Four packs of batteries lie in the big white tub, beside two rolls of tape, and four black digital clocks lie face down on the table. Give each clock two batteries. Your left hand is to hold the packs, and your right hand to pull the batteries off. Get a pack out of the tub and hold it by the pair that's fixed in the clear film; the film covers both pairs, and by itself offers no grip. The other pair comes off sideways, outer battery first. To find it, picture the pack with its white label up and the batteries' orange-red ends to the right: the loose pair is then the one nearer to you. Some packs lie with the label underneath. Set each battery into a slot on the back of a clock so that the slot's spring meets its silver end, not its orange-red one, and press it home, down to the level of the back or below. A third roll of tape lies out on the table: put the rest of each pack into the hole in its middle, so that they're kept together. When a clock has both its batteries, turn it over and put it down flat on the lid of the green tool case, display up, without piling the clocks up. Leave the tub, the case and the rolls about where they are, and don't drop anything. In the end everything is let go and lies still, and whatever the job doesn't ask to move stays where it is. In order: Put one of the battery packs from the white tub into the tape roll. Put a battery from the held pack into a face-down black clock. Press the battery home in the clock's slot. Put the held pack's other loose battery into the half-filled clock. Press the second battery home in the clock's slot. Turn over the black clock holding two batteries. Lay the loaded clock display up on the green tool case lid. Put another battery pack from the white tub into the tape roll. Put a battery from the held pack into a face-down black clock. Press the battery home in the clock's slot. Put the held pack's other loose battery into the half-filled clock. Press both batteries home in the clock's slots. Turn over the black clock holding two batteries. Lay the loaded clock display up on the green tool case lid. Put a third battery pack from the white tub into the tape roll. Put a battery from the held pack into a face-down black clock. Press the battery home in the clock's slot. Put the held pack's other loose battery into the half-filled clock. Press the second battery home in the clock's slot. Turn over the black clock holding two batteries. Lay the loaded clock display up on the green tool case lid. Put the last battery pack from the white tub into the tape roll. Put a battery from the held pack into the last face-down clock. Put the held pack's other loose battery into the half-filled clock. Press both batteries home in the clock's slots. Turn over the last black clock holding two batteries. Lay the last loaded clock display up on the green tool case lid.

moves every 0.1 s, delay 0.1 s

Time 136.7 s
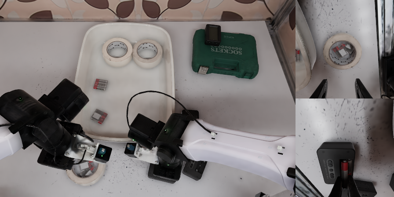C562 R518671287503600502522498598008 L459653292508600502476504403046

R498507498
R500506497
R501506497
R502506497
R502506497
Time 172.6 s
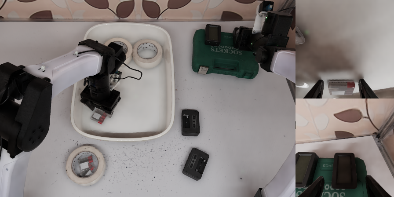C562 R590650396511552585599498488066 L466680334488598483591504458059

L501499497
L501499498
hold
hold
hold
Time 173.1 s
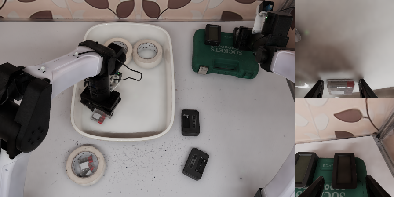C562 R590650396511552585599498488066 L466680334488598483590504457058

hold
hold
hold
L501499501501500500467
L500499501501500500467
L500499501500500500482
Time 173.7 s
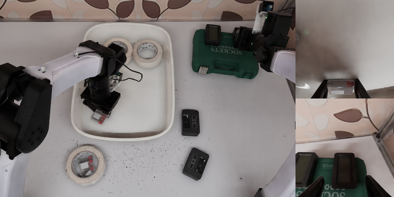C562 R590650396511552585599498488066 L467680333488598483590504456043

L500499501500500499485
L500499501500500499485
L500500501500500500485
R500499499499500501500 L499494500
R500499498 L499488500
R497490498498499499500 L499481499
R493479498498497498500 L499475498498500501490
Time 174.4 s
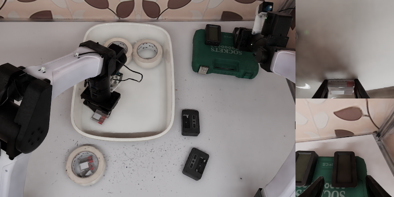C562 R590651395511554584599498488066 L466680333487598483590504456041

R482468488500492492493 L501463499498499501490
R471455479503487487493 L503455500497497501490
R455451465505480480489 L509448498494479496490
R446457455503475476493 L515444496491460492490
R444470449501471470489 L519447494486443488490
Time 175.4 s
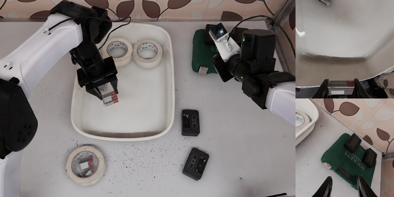C562 R556638362490555583576451542038 L476651333528592472591484539041

R448486444507458459489 L536472471461448487490
R448487444508457460493 L534476470464459490490
R449488444510457461500 L527480480475474493490
R449488444512457463500 L521483485484485494490
R448489445514457466500 L515486492491492496490
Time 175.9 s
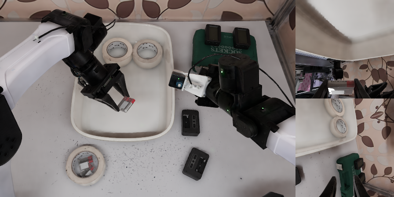C562 R535633340470555578521424562025 L486645322555575463557498582041

R448488447515458469500 L509490496494495497490
R446489452515461475500 L505492497496497497490
R444490457516464481500 L504493498497498498490
R446493471514472488500 L504493498498498498490
R447496483512479493500 L503493498498498498490
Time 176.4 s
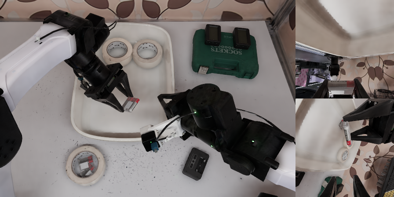C562 R510631315445556562459417539025 L489643320559571462552502585041

R458501499508488497500 L503494498
R467500507505494500500 L502495499
R478492510505498503500 L501497499
R483488508504499504500
R488484505504499504500
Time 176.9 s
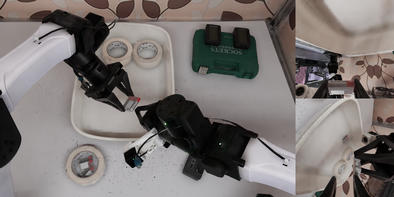C562 R499638312442560556447421530025 L490641320561570462551502586041

R490483505504499504500
R491484504504499504500
R491485504504500503500
R492485503503500503500
R492486503503500503500
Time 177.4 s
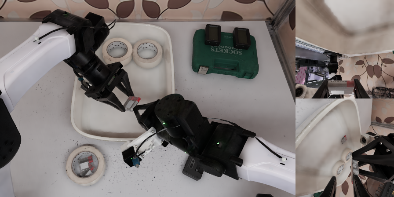C562 R498638312442558556447420529025 L490641320561570462551502586041

R494488503503500503500
R496493502
R498497501
hold
hold
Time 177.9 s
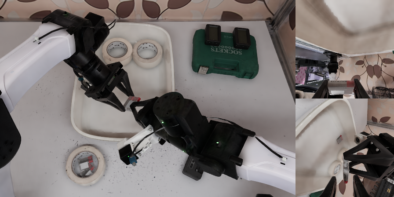C562 R496635313440556558450418527025 L490641320561570462551502586041

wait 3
R499500500
R498500501
R497502504
R497503506
R498503506
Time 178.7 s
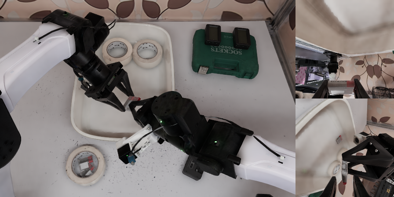C562 R495634313440555558450418526025 L490641320561570462551502586041

R499503505
R499502504
R500501503
R501501503
R502501502
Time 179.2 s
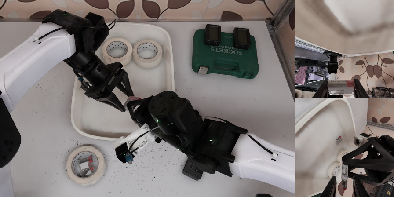C562 R494636314440555558449418526025 L490641320561570462551502586041

R502501502
R503501502
R502502502
R502502501
hold
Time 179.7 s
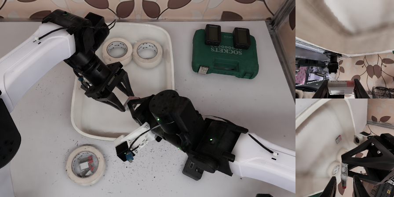C562 R494635315440555558450418526025 L490641320561570462551502586041

R500502499
R500502498
R500502498
R500502499
R500502499
hold
R501502499
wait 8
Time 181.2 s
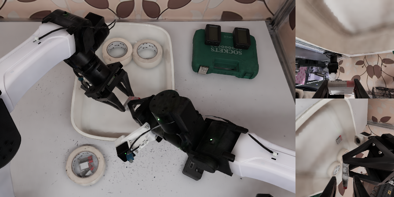C562 R494636315440555558449418526025 L490641320561570462551502586041

hold
R500499500500501500475
R500499500500501500475
R500499500500501500491
R501500501499501500493
R501500501499501500493
R501500500500501500493
R503500498499501499493 L498501502
R507500496 L495502504
R515496492497501498493 L491505506501500499490
R522493487497501497493 L488509507
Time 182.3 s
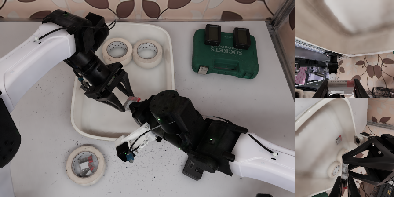C562 R494636315440555558450418526008 L490641320561569462551502586041

R533488481495502496493 L480516511501501500490
R542485477494504496493 L470524517502501504490
R553492482483518502493 L461522522502499508490
R557501490472531509493 L462513520499497508490
R550520502461544513493 L482503511498500505490
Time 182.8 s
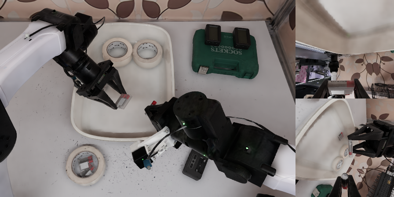C562 R504628309440556557452418531008 L484642322564567463551500586041

R543528509455552515493 L496495508500501502490
R535527511456557516493 L500498506
R530527510457560516493 L499505504
R528526507461563515493 L499508503497500502490
R526524506463565514493 L499508504
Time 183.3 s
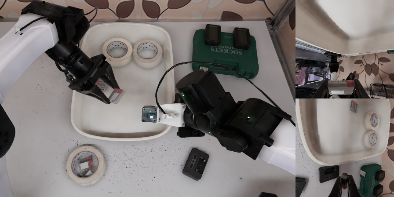C562 R519636315466578553501444583008 L480639324562570464550500587041

R525524505466567513493 L500508504
R524524505469569511493 L500508505
R523526504471570508493 L500508504
R522527504473571505493 L500505502
R520531505477569502493
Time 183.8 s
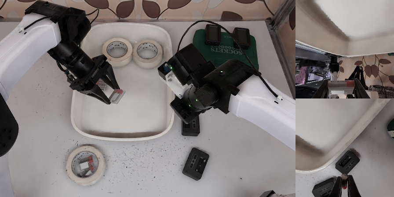C562 R529647324496595531579484559008 L480641325561570462550502586041

R519534506480566500493
R514536506485550499493
R509536507490534499493
R505530501494518499493
R502524497496508499493
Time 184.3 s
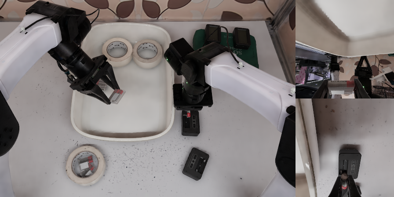C562 R535661330510599510599490501008 L480641325561570462550503586041

R502518493496503499493
R504515491495501498493
R504511492495500498493
R503508493496500499493
R503507493496500499493
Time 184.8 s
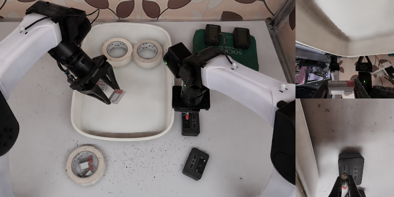C562 R535666330510599508599490494008 L480641325561570462550503586041

R504507492496500498493
R504506493496500498493
R503506493496500498493
R503504494496500499493
R503502495497500499493
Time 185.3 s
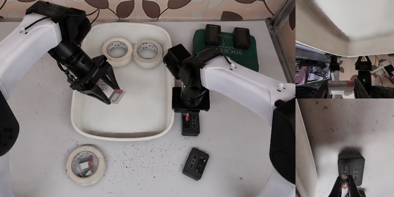C562 R535667329511599507599489494008 L480641325561570462550503586041

R502501497
R501500498
hold
hold
hold
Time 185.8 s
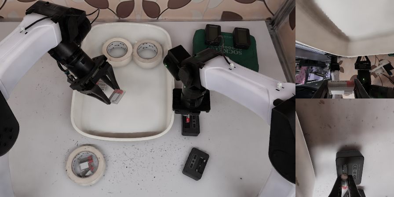C562 R536667328512599505599489494008 L480641325561570462550503586041

hold
R501503500
R501506498
R501510498
R500512500500500500493
R498510504
R498510505
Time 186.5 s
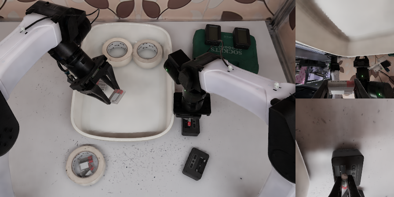C562 R537671326513599502599487494008 L480641325561570462550503586041

R498508504
R498506503
R498504502501500501493
R498502500500500501493
R498501499499500501493
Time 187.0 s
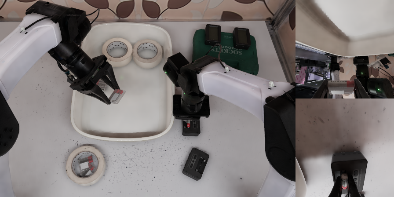C562 R537673326513599502599487494008 L480641325561570462550503586041

R498500497498500501493
R499500496
R499499496
R499499497
R499499497
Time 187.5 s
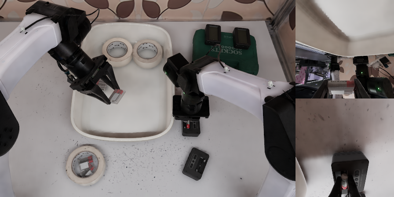C562 R537674325513599500599487494008 L480641325561570462550503586041

R500499498
R500499498
R500499498
R500499498
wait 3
R500499500500501501514
R500499500500501501507
hold
hold
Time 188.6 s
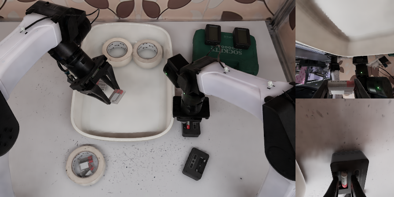C562 R537674324512599499599487494018 L480641325561570462550503586041

R499499502
R499499502
R499499502
R500496500500500500500
R501494499
R500490501
R500487503
R498487507
R496487512
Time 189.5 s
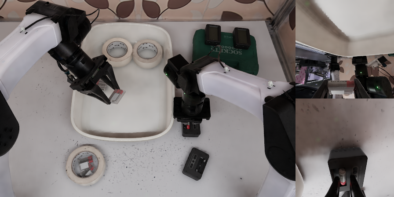C562 R538673323513599496599487494015 L480641325561570462550503586041

R497490512503500501500
R498493508
R500496505
R499497505
R499497505
R499497505
R499497505
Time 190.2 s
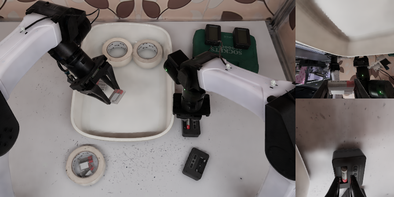C562 R537671325512599498599488494015 L480641325561570462550503586041

R500498504
R500499502
hold
hold
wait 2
R501501500500499499491
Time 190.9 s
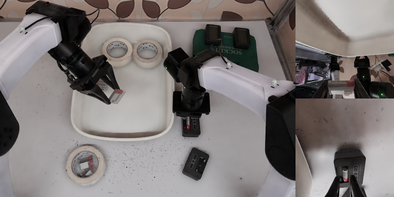C562 R536670326512599499599488493015 L480641325561570462550503586041

R501501500500499499491
hold
hold
hold
hold
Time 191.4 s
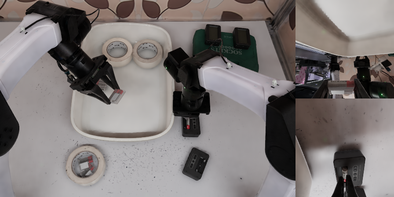C562 R536670326512599499599488494002 L480641325561570462550503586041

R501505502
R501509503
R500511502
R500513502
R501514498497501500500
R502517492494501500500
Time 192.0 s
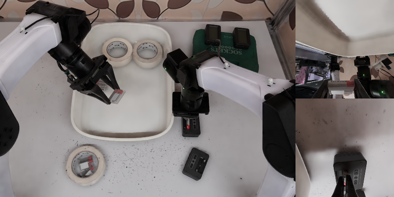C562 R536671327513599499599487495002 L480641325561570462550503586041

R504524485490501499500
R505529479486501498500
R507542472482501497500
R509553465478501496500
R509548466480501497500
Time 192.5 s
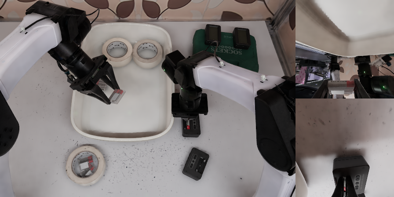C562 R537674327514599496599486495002 L480641325561570462550503586041

R509547467482502497500
R508545468483502498500
R508545469484502498500
R508545469484502498500
R508544469484503498500
R508545469484503498500
R508545469484503498500
R504530477490502499500
R501516486496501501500
R500504494501501502500
R498491502506501503500
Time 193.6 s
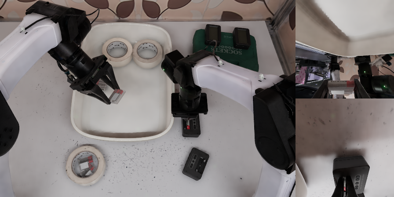C562 R537674327515599495599485496002 L480641325561570462550503586041

R500490499504501502500
R500489497
R501481496502502501505
R501473496502504501505
R493458498510509504507
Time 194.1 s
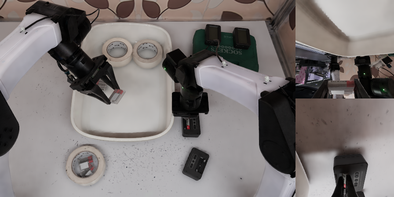C562 R537672327514599497599486496003 L480641325561570462550503586041

R484444502520514509506
R473428501531521518509
R466420499537527525507
R461420495537531535511
R457421495536532544507
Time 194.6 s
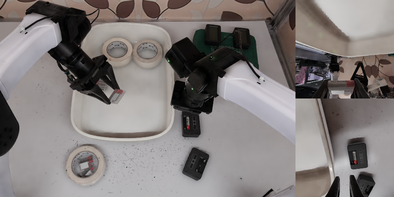C562 R530648325498597525597508478016 L480641325561570462550503586041

R450430492531526550507
R444435489527520553500
R439456490521512550500 L507502499501500499490
R436472492516507546500 L514504498
R444493500510505536500 L522504492
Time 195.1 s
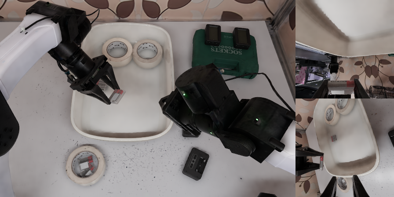C562 R513627315460572556571563470024 L480642325561570462550503586041

R450503506507503528500 L528501486500499499490
R462505513505503518500 L525495486500499499490
R469507513504501511500 L520488489502500498490
R478502510503501508500 L512487496503499498490
R485498506503501507500 L506490499502498498490
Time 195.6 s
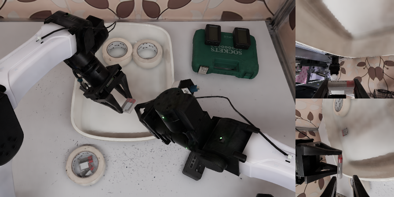C562 R499635315449563558558575469024 L488643320559570460553504585041

R489494504503501507500 L503493501
R492492503503500506500 L503495501
R493493502503500506500 L503495500
R493493502503500505500 L503495500
R493493501503500505500 L502495500
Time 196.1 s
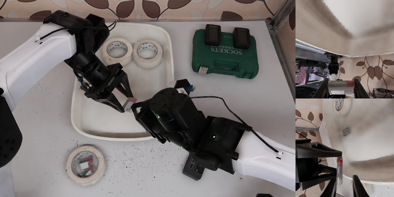C562 R498636316448563558557576469024 L489642320560570461551503586041

R494493501503500505500 L502496500
R495495501502500505500 L501498500
R497497501501500503500
R498498500
R499497500
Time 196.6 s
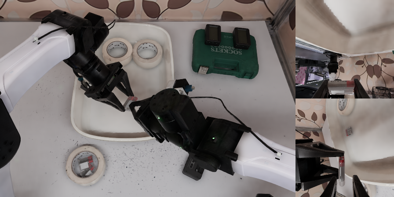C562 R496635316446560560554579471024 L490641320561569462551502586041

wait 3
R499500500
R498500501500500501500
R495501502
R493502503
R494503503
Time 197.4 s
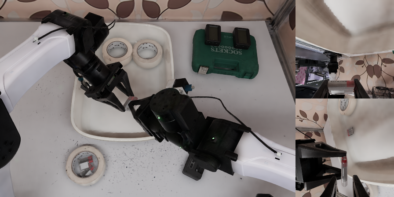C562 R496634317445558560553580471024 L490641320561569462551502586041

R493504503
R493502504
R493501504
R494500503
R495499503
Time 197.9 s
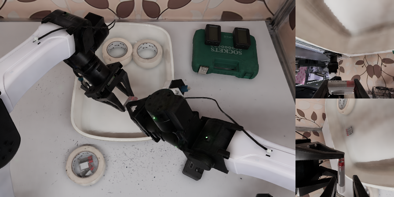C562 R494637317446559559554579470024 L490641320561569462551502586041

R496498502
R497498502
R497499502
R497499502
R498499502
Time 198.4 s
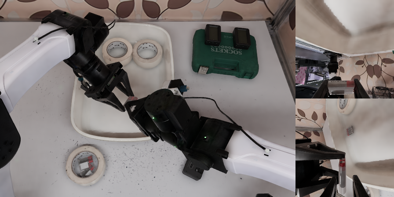C562 R494637317445559560553579471024 L490641320561569462551502586041

R498498502
R498497502
R498497501
R499496501
R499496501
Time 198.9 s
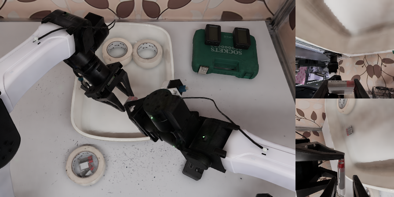C562 R493637318445559559554579470024 L490641320561569462551502586041

R500497501
hold
hold
hold
R501500500500500499476
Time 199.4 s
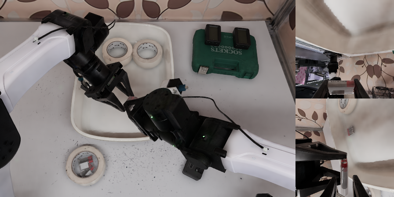C562 R493636318445559560553580471024 L490641320561569462551502586041

R501500500500500499476
R500500500500500499492
R500500500500500499493
R500500500500500499493
R500500500500500500493
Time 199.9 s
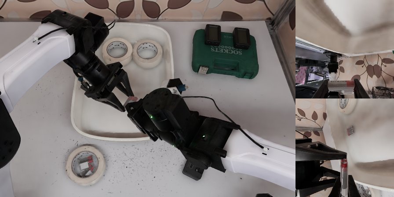C562 R493636318445559560554579471008 L490641320561569462551502586041

R504500499500500499493 L498501503
R507500497499500498493 L496503506501499500490
R516496494499501498493 L492507509502497500490
R524493490498502497493 L489511511502496499490
R536487483497502495493 L478518516504495500490
R545482477497501494493 L465527523508494504490
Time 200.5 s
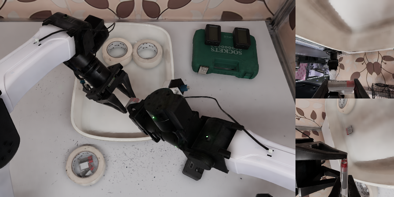C562 R494636317446560559555578471008 L491641319564566461551502586041

R560494477496496483493 L450525515522507508490
R571508478495492471493 L440520504534520511490
R568536483487481458493 L458499478543542505490
R562555483479472449493 L474487464548556502490
R556561486470465452493 L477491462546563502490
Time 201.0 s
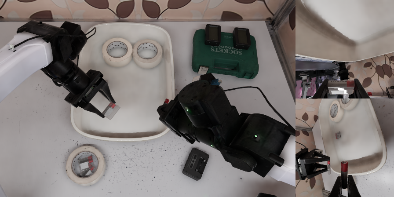C562 R513629313455569557568567472008 L476646318558575468561487579041

R550562486464461457493 L476501465542564504490
R542560491463465470493 L475508471538566505490
R534557494464470480493 L476510474536567505490
R524552496472480490493 L478513479535568505490
R515547499480488496493 L480515482534569505490
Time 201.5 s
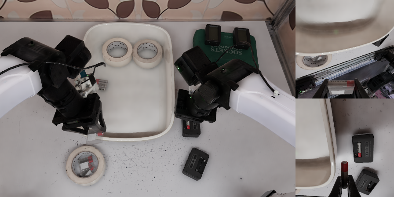C562 R530652319488598517598514486008 L471643304533591476594466500041

R508535494488494500493 L484522489532570505490
R505527491492497501493 L488527495532571505490
R503520487493498502493 L493534501530572506490
R504518484492499501493 L496538505530572506490
R504515484492499500493 L499540507525561505490
